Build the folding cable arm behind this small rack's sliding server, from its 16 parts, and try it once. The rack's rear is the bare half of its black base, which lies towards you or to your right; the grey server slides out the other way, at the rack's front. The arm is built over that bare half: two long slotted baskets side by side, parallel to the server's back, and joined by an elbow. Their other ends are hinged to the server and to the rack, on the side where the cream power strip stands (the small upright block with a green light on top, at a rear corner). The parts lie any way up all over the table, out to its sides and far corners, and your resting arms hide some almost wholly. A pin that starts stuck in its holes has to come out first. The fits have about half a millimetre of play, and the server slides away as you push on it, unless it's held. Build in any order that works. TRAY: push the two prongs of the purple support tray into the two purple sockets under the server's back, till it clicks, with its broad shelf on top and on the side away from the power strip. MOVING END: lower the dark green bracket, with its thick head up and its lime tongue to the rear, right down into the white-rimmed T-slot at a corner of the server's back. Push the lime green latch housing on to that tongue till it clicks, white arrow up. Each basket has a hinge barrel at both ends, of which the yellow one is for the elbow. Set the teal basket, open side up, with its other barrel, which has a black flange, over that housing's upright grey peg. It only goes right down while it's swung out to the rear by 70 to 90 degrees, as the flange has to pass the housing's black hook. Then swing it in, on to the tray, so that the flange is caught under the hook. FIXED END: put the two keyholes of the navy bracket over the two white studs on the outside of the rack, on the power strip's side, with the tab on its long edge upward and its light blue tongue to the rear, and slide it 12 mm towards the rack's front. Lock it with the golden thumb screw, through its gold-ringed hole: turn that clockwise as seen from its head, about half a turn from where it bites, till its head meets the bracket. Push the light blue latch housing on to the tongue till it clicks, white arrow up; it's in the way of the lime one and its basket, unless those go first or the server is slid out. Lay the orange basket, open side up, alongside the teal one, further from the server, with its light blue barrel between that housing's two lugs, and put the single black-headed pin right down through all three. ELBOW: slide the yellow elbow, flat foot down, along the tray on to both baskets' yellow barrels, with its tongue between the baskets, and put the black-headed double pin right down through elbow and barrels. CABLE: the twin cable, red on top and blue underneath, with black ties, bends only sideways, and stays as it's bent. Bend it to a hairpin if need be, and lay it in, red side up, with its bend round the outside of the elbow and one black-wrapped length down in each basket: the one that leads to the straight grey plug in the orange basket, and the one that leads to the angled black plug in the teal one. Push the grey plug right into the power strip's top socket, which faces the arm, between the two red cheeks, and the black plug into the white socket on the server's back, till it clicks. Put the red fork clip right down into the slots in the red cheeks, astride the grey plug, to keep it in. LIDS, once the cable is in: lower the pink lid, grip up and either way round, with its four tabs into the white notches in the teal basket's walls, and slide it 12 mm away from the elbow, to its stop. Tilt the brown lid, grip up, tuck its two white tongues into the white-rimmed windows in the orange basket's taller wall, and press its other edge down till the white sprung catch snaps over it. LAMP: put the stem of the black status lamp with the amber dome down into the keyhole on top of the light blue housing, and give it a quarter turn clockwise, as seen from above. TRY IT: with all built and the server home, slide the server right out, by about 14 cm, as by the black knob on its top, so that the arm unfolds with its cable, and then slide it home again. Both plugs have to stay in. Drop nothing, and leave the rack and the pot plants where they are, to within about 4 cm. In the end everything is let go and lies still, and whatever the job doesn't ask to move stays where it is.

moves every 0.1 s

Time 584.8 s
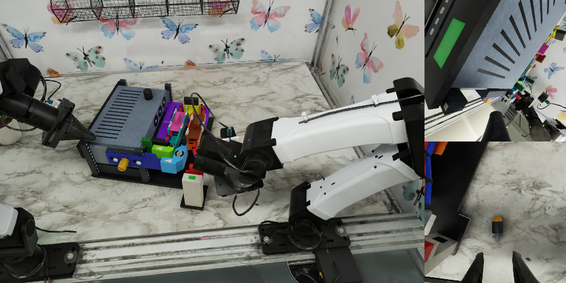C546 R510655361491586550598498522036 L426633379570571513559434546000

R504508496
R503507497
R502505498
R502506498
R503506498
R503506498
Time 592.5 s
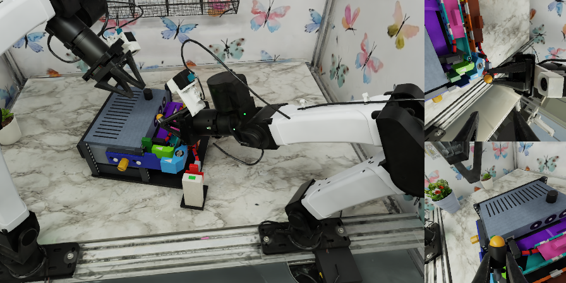C546 R471621380413533537545522586019 L457602385565574484572433484041

R489469504509496509490
R491471502507497508490
R493472501506498508490
R493474501505498507490
R493474501505498507490
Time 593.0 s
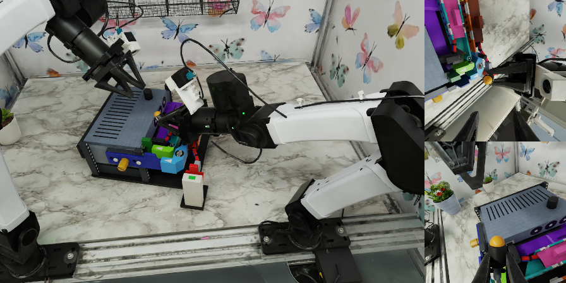C546 R470620381412531537544521587019 L457602385565574484572433484041

R493475501505498507490
R494478501504498506490
R497486500503499504490
R499494499
hold
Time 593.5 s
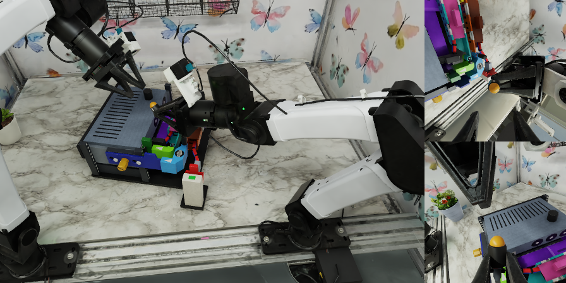C546 R468614381410524537542520589019 L457602385565574484572433484041

hold
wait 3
R501502500
R501502500
R501503500
R500503500 L507507499
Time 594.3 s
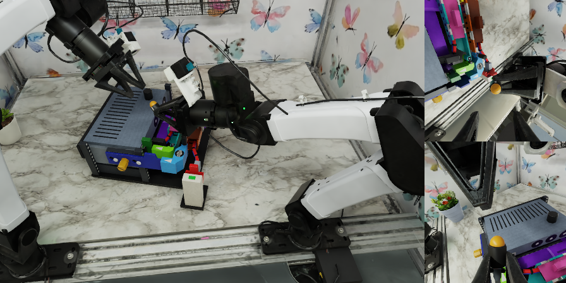C546 R468613381410523537542519589019 L457602385565574484572433484041

R500503500 L513513498499500499500
R500503500 L516516498
R501503500 L517511498501500498496
R501503500 L516506498502501498500
R501503500 L514503498503500498500
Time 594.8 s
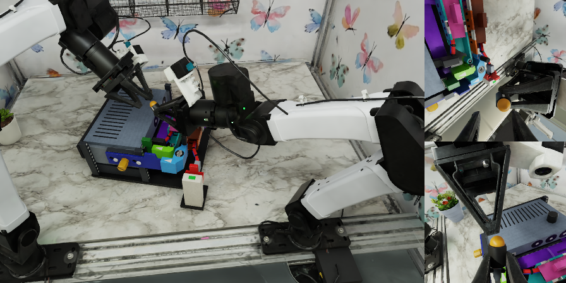C546 R468613381410523537542519589019 L461610385565574482573433487038

R501503500 L513501498503501498500
R500503500 L511501497
R500503500 L511501497
R501503500 L510502497
R501502500 L510502496
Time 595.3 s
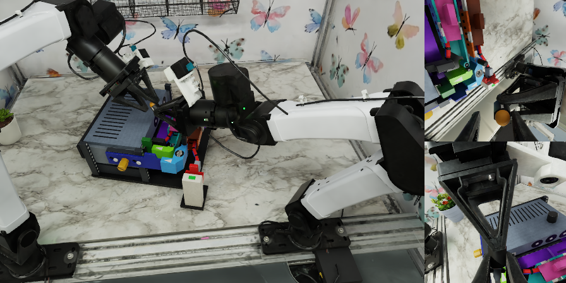C546 R468613381410523537542519589019 L464612384565574483572432486038

R500502500 L508500497
L506498498
L504496498
L503496497
L503496497
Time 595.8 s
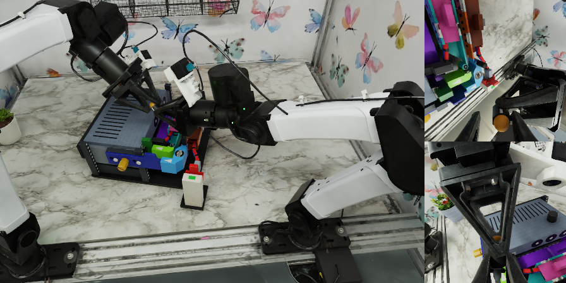C546 R468614381410524537542519589019 L465613384566573483572432486038

L503496497
L502497497
L501498499
hold
hold
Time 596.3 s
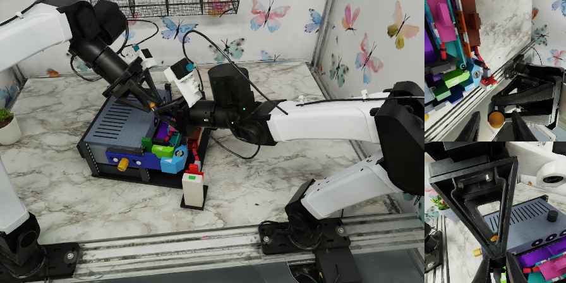C546 R468614381410524537542520589019 L465612383566573484572432485038

hold
L502501499
L503502498
L503502498
L501502498
L500501499500500500462
L500501499500500500462
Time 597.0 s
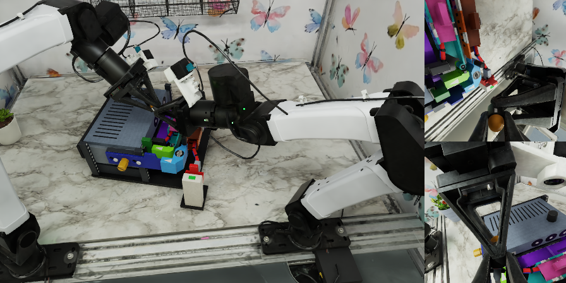C546 R468614381410524537542520589019 L466612383565574484572433484019

L501500499499500499482
L500500499499500499482
L500500499499500499482
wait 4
R500500500
R501501500
R501501500500500500514
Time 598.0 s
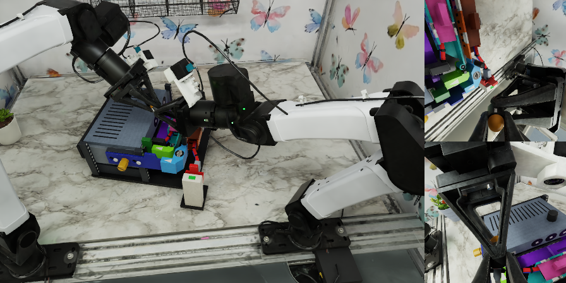C546 R468614381410524537542519589019 L466612383566574484572433484019

R501500500500500500512
R501501500500500500510
hold
hold
hold
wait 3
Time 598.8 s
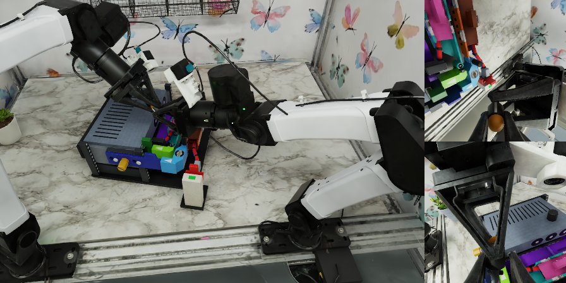C546 R468614381410524537542520589030 L466612382567573483571431485019

hold
hold
hold
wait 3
R510496496 L500501502
R520493493 L500501502
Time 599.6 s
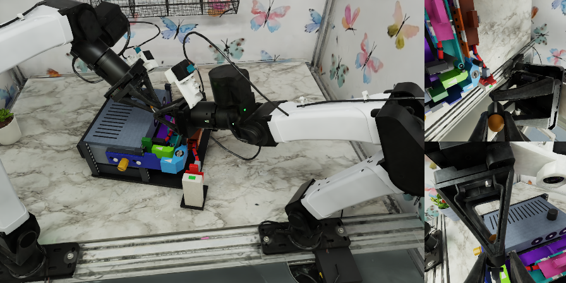C546 R470614381410524537542519589030 L466612383566573483571432485019

R528491489 L500501502
R531493487
R525510490490500495500 L505511498501500508490
R520526494482501491500 L509522495502500516490
R517537496475502490500 L512530493504499523490
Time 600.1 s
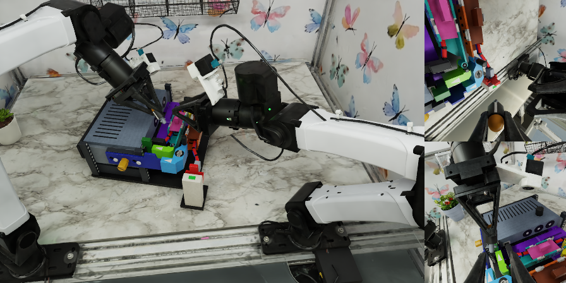C546 R480611379411525539545522587030 L467615381560578484577438482019

R517536496472503491500 L512534494505497526490
R517532494471504492500 L509535500507494527490
R517527492471505494500 L507533504510492527490
R517521490472505495500 L508528506513491526490
R518516489472506496500 L509524508516491524490
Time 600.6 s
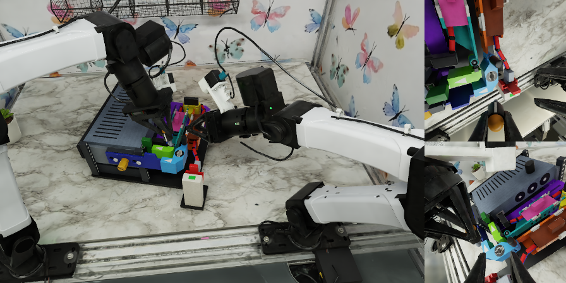C546 R488624378418546535555544571030 L472625375531595492592468478019

R518512488473507497500 L510520509519491522490
R517512487473507498500 L510517510521490521490
R517512485473507498500 L511513510524490519490
R517511484472507498500 L512510511526490517490
R517508483472508498500 L508506512520491511490
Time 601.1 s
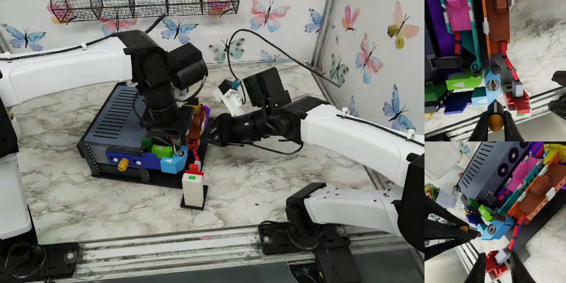C546 R495631375424559528564560548030 L477630373508598516597495477019

R516506482473508499500 L504503514513492507490
R516505480473509499500 L500502515508494503490
R515504479473509500500 L500502514505495502490
R515502478472509500500 L501503510504496502490
R514501478472509500500 L501503509503497502490
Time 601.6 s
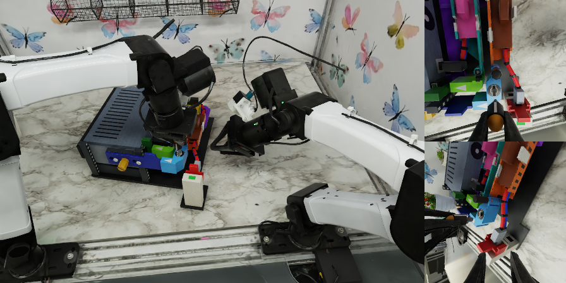C546 R502634370428567519569569520030 L477630374504597524598501481019

R513500477472510500500 L501503508502498501490
R512499475473510500500 L501502505
R509498480479507501500 L501500503
R508496481481507501500
R506494483482506501500
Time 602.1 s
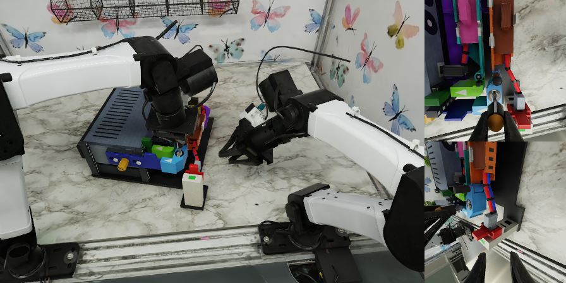C546 R506636365430571511571571494030 L477631376503597526598502482019

R506493483482506502500
R504493486486504502500
R503493486487504502500
R503493485487504501500
R504492486486505501500
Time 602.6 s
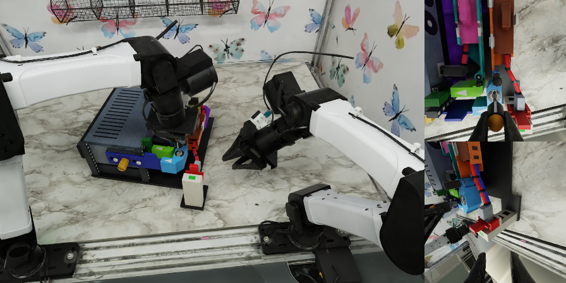C546 R508635362430572506569569480030 L477631376503597526598502483019

R504492486486506502500
R503492488488504502500
R501493489491502502500
R500493491493501501500
R499493493495500501500
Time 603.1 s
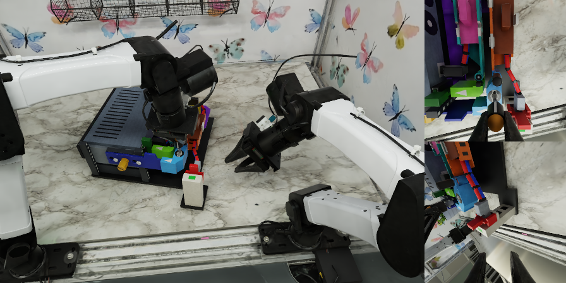C546 R509635360430572503568567471030 L477631376503597526598502483019

R499493494496500502500
R499493495496500502500
R499494495497500501500
R499496497
R500498498
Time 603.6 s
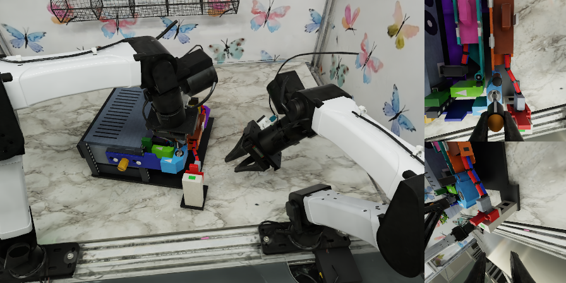C546 R509633359430571502567567469030 L477631376503597526598502483019

hold
hold
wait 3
L499503501
L499505501
L499508502501500501490
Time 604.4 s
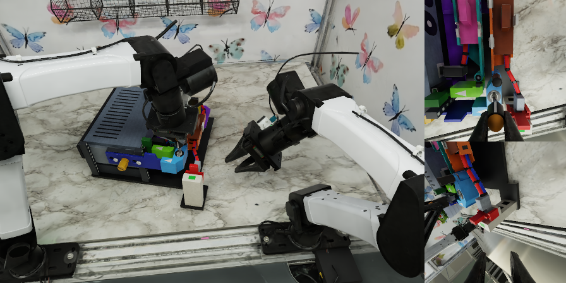C546 R509633358430571501567567469030 L478631376504597526599501483019

L498510501
L497510500
L496509500
L497507500
L496507500
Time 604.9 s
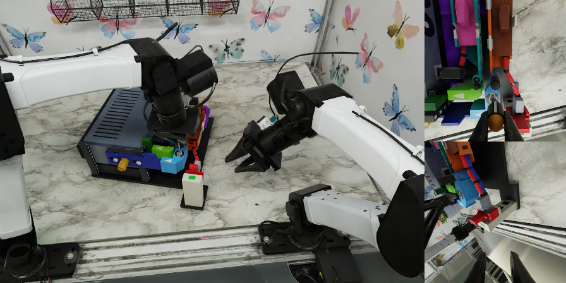C546 R509633358430571501567567469030 L478632377504596526599500483019

L496507499
L496507499
L496505500
L498502500
hold
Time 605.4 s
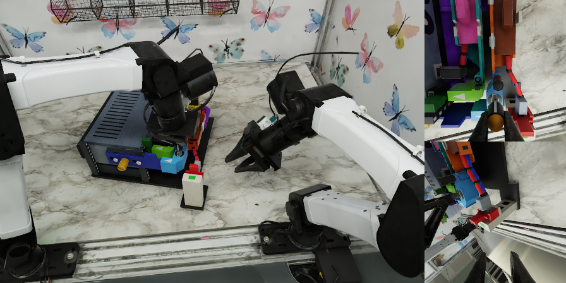C546 R509633358430571501567567469030 L477633376503597526599502483019

hold
hold
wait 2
L500502499
L500504499
L500506499
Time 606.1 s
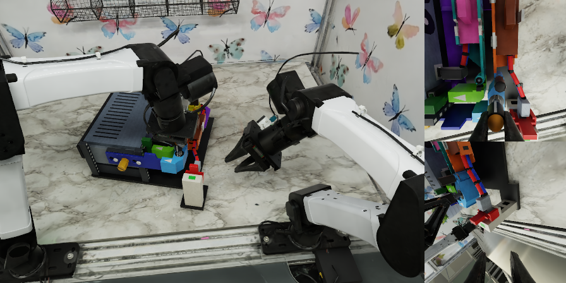C546 R509633358430571501567567469030 L477634376502597526598503483019

L501505500499500500490
L501505500
L500506499
L500509499
L500510499
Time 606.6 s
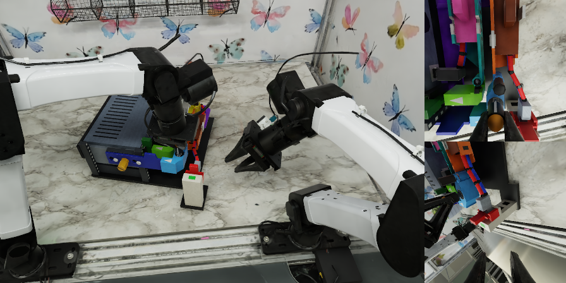C546 R509633358430571501567567469030 L477636376502597526598502483019

L500509500498500500490
L500508500
L500506500
L500504500
L500502500
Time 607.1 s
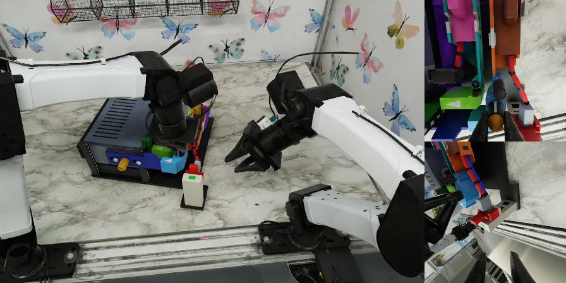C546 R509633358430571501567567469030 L477638376502597525598503482019

L500502499
L500502500
L500502499
L500502499
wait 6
L500502499500507501490
L500502499500515501490
L500501499500522500490
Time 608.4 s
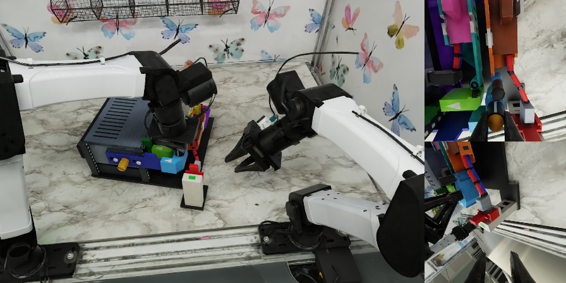C546 R509633358430571501567567469030 L477638377503597524597503476019

L500502499500526500490
L500502499500528500490
L500502499500529501490
L500502499500529501490
L500502499501529501490
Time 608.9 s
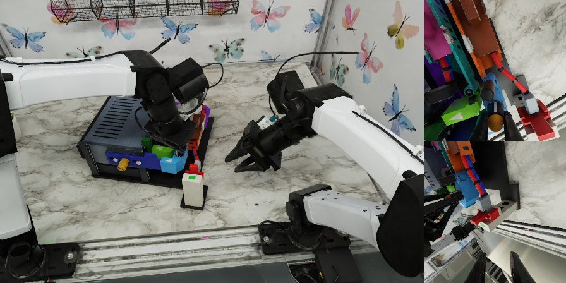C546 R509633358430571501567567469030 L477638377512597520584501446019

L500502498501529500490
L500502498501529500490
L500502498501530500490
L500502498501530501490
L500502498501530500490
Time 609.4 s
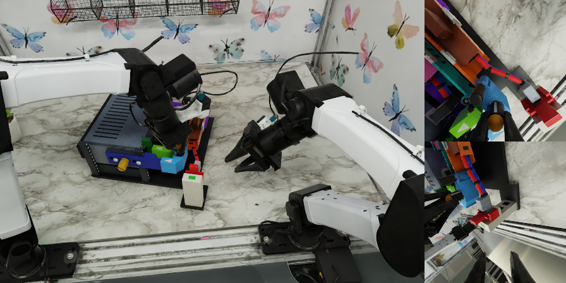C546 R509633358430571501567567469030 L478638377519597515562500421019

L500502498501530500490
L500502498500530500490
L500502498501530501490
L500502498501530501490
L500502498501529501490
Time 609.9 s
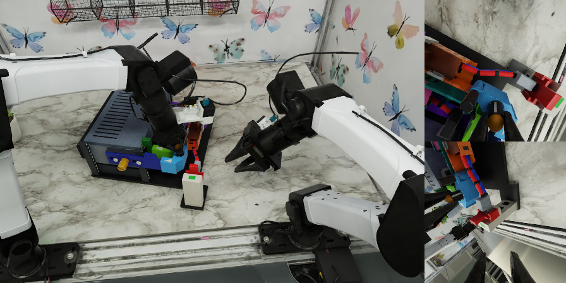C546 R509633358430571501567567469030 L478638377524597507531499405019

L499502499500529501490
L499502499500529502490
L499502499500530502490
L499502499501530502490
L499502499501530501490
